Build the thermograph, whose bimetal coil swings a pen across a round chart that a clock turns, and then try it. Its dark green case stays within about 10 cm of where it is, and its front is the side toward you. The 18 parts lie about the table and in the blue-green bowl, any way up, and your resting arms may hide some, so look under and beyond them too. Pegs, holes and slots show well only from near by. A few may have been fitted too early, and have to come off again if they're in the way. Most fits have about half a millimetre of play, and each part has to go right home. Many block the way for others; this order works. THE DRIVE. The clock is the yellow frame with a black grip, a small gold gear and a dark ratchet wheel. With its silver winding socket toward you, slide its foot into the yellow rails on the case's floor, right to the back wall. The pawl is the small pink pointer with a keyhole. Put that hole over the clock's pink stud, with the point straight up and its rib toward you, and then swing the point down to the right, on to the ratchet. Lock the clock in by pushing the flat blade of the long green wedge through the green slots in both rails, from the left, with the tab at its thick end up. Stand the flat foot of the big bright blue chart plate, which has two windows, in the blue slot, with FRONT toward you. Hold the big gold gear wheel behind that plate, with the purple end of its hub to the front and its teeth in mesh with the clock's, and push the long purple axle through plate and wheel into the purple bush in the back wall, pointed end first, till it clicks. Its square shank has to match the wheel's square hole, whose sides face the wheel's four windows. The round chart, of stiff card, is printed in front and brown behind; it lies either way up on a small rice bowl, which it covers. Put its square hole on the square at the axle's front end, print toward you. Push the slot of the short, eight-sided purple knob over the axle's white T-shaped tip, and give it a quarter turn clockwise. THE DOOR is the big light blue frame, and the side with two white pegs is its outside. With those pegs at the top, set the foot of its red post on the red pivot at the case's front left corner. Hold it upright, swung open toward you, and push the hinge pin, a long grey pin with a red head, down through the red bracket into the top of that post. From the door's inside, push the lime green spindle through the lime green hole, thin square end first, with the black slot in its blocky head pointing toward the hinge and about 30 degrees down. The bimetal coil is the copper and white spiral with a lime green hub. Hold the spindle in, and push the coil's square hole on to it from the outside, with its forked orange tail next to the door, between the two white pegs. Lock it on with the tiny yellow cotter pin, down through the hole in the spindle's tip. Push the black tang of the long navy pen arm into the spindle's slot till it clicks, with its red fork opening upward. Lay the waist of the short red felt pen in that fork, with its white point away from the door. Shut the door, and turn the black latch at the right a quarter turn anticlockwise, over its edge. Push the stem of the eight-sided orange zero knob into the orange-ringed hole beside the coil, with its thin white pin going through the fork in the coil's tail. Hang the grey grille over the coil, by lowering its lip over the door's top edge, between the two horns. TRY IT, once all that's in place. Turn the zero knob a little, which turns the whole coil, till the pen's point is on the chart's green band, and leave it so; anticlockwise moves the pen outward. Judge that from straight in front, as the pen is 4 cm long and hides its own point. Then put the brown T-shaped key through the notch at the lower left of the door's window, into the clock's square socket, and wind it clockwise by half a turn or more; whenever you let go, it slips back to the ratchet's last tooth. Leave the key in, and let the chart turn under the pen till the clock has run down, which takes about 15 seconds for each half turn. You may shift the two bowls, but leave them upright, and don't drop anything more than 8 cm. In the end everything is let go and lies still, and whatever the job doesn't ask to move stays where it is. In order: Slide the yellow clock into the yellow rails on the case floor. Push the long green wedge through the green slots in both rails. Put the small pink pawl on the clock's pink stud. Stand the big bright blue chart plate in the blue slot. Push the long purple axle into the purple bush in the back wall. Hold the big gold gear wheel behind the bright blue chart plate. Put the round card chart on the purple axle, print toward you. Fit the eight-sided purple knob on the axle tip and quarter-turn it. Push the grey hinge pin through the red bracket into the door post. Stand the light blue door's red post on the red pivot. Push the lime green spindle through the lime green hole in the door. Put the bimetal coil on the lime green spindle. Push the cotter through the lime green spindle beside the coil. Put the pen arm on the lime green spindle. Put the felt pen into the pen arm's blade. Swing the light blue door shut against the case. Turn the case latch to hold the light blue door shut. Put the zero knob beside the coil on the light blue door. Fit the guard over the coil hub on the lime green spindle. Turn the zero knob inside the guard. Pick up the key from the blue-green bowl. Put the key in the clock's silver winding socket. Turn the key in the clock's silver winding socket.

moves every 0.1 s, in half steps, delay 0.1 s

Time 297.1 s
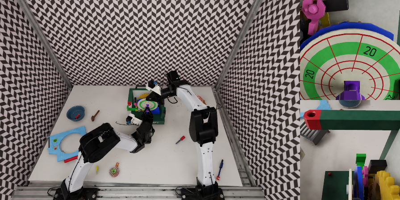C550 R493669391411546501500497600003 L494682384500501600510400501025

L501494502
L501494504
L501496504
L500498503
L500500503
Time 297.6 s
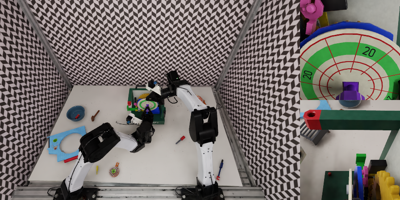C550 R493669391411546501500497600003 L494682385500500600509400500025

hold
L500498503
L498498507
L498498510
L499498508
L499498508
L499498508
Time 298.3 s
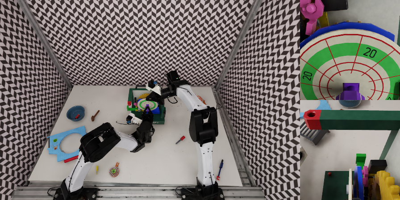C550 R493669391411546501500497600003 L494682385500500600509400500025

L499498508
L499498508
L499498508
L499498508
L499498508
L498496504503502503490
L498496501507504508490
L498496501502504509490
L497498500501502510490
L497498500497500505490
L496498498494496502490
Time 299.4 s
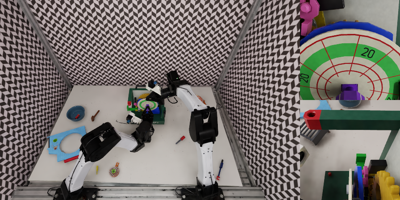C550 R493669391411546501500497600003 L495682386501499600511401499025

L496498498496496498490
L496498498498494494490
L496498498501494492490
L497498497504496489490
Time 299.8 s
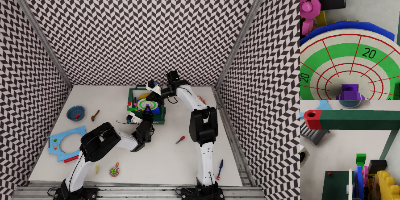C550 R493669391411546501500497600003 L495682386501499600509400499025

L497498497501498489490
L496498498499500490490
L496498498496502495490
L496498498494502500490
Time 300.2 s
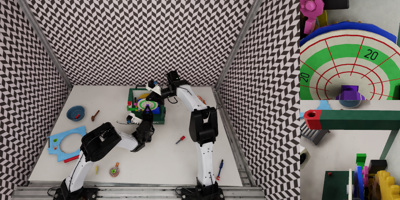C550 R493669391411546501500497600003 L495682386501498600504400498025

L496498498497502505490
L496498498498502510490
L496498498499502511490
L496498498498502510490
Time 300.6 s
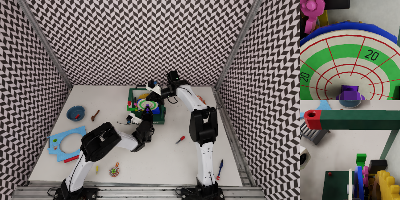C550 R493669391411546501500497600003 L495682386501498600504400498025

L495498497497500508490
L496498495498500507490
L496498495498500507490
L496498495497500505490
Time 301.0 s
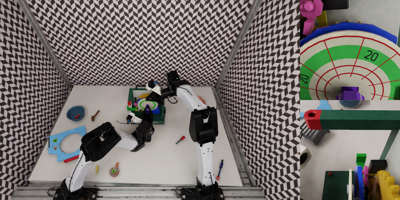C550 R493669391411546501500497600003 L495682386501498600506400498025

L496498495
L496498495
L496498498
hold
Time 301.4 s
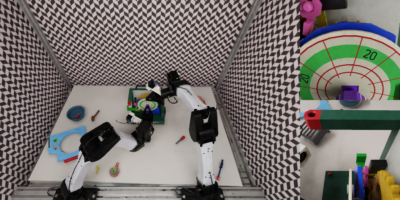C550 R493669391411546501500497600003 L495682386502500600508400499025

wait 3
L501500504502498499490
L502500509502496499490
L502500514
L501498520
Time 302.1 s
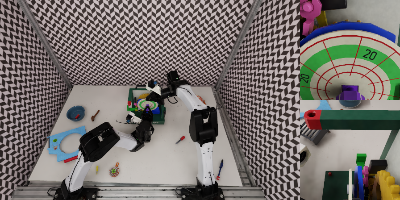C550 R493669391411546501500497600003 L495682386502500600509400500025

L498498523
L494498524503494497490
L491496523505494496490
L487494525505492496490
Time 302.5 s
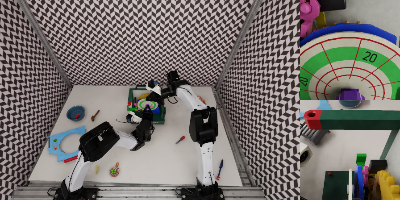C550 R493669391411546501500497600003 L495682387502501600510400501025

L487496525505494496490
L487496522505494496490
L493496517505494496490
L496498511505494496490
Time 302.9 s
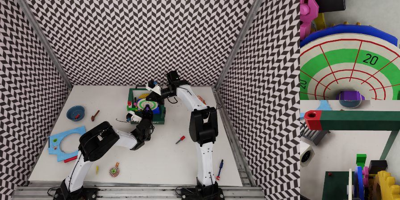C550 R493669391411546501500497600003 L494681388502501600510401501025

L501500507505496496490
L504500505505496496490
L504500505505496496490
L504500505505496496490
L502500506505496496490
L502500506505496496490
L504500505505496496490
hold
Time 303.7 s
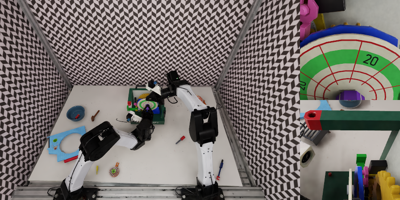C550 R493669391411546501500497600003 L494682388501500600510400500025

hold
hold
hold
hold
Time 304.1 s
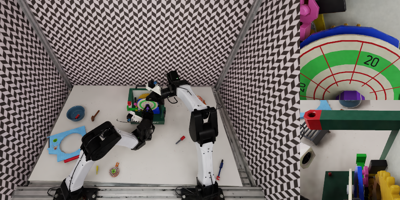C550 R493669391411546501500497600003 L494682389500499600509400499025

L498498504499500514490
L497496508499500530490
L498498507500500543490
L501498507499500551490
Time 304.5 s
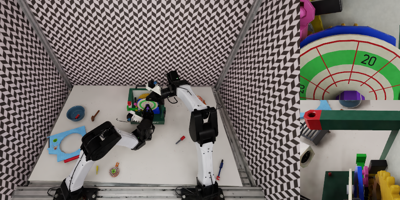C550 R493669391411546501500497600003 L495682389500499600516401499025

L502498506499500554490
L504498505500502555490
L505498506499502557490
L507500505499502557490
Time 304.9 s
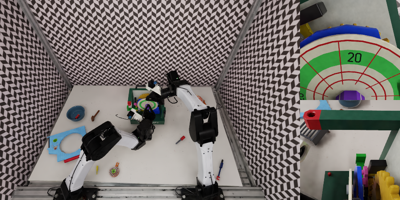C550 R493669391411546501500497600003 L495682389499499600540408499025

L507500505499502557490
L508500506499502557490
L508502506499504557490
L510502505497504558490
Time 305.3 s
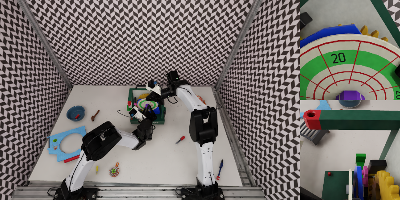C550 R493669391411547501500497600003 L495682389499499600562422500025

L510502505497504558490
L512504505497504558490
L512506505497506558490
L512506505497506558490
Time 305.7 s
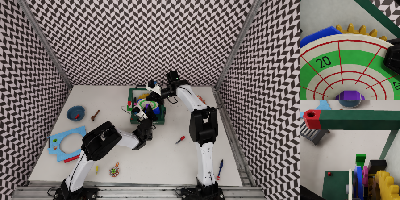C550 R493669391411547501500497600003 L495682389498499600580440501025

L514508507496506559490
L515508505496506559490
L515510505496508559490
L515512505496508559490
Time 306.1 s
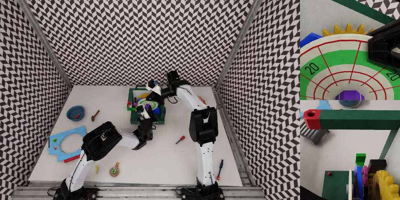C550 R493669391412547501500497600003 L495682389497499600593463502025

L515512505494508561490
L515514505494510561490
L515516505496510562490
L518518506496510562490
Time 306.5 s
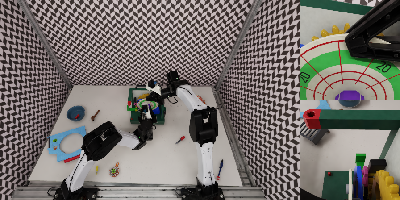C550 R493669391412547501500497600003 L495682389497499600599488503025

L518516506495510546490
L517516504495510531490
L518516506494510518490
L518516506495510512490
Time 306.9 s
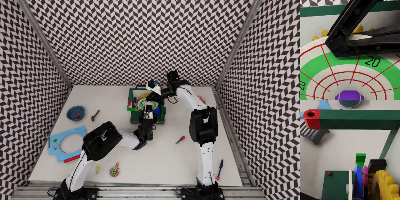C550 R493669391412547501500497600003 L495682389497499600600507503025

L518516506495510510490
L518516506494512508490
L518516506495512507490
L518516506495512507490
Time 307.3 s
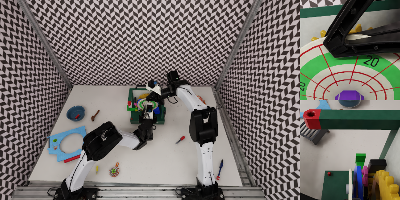C550 R493669391412547501500497600002 L495682389496499600600509504025

R499500498500500500514 L514512504495508504490
R499500498500500500509 L508508503497506503490
R500500500500500500506 L504504502498502501490
L500500500500500500490
L500502500500500500514
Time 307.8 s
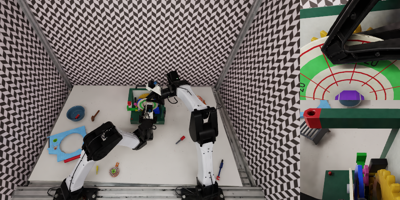C550 R493670391412547501500497600011 L495682389496499600599509504025

L503502500500502500512
L503502500500502500511
L503504500
L503506500
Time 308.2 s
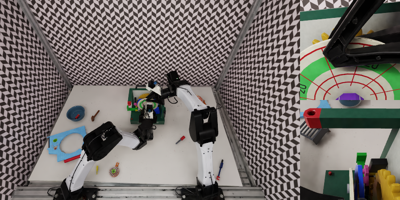C550 R493670391412547501500498600011 L495682389496499600599509504036

L503506500
L503506500
L503506500
L503506500
L503506500
L501506502
L500506500
L500504500
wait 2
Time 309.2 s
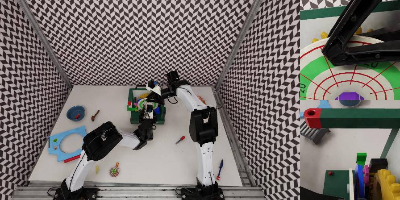C550 R493670391412547501500498600011 L495682389496499600599510504036

hold
hold
R511488491493498498500 L496498483502496496500
R521476479487498498500 L491494465502492493500
R533458492490504498500 L490504445498492494500
